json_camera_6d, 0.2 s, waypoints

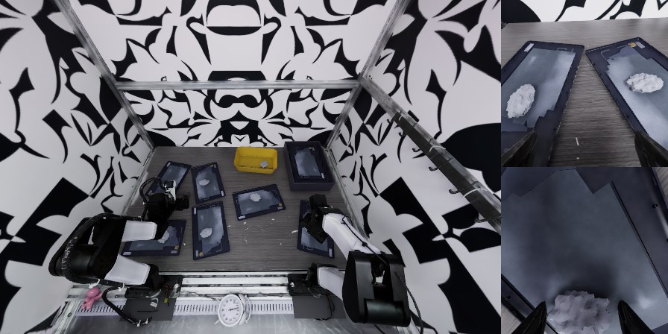R 278 290 770, 12 53 84, 69 57 -45, 69. L -358 134 846, 2 -40 92, 100 4 0, 94. Camera 801, 1 -62 -78
{"right": {"position": [0.278, 0.290, 0.770], "rotation": [0.714, -0.634, 0.296, 0.689, 0.565, -0.453], "gripper": 0.069}, "left": {"position": [-0.358, 0.134, 0.846], "rotation": [0.039, -0.915, -0.403, 0.999, 0.042, 0.001], "gripper": 0.094}}

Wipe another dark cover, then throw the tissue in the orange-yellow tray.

{"right": {"position": [0.277, 0.290, 0.770], "rotation": [0.711, -0.635, 0.301, 0.694, 0.564, -0.448], "gripper": 0.070}, "left": {"position": [-0.358, 0.134, 0.846], "rotation": [0.040, -0.914, -0.403, 0.999, 0.043, 0.001], "gripper": 0.094}}
